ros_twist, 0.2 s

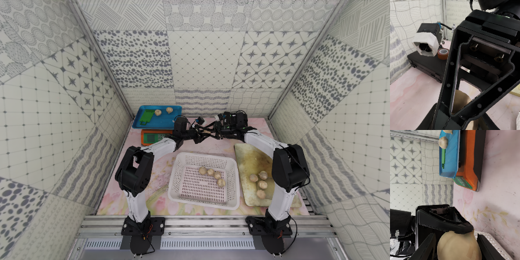R 441 -14 194, 20 92 -32, 5 -34 -94, 52. L 438 -14 186, 36 -89 -28, -93 -38 2, 43. Camera -46 60 799, 63 0 -77, 0 -100 0

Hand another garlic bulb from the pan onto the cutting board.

right_twist: {linear: {x: -0.001, y: 0.001, z: -0.003}, angular: {x: 0.00, y: 0.00, z: 0.00}}
right_gripper: {position: 0.041}
left_twist: {linear: {x: 0.000, y: 0.000, z: 0.000}, angular: {x: 0.00, y: 0.00, z: 0.00}}
left_gripper: {position: 0.037}
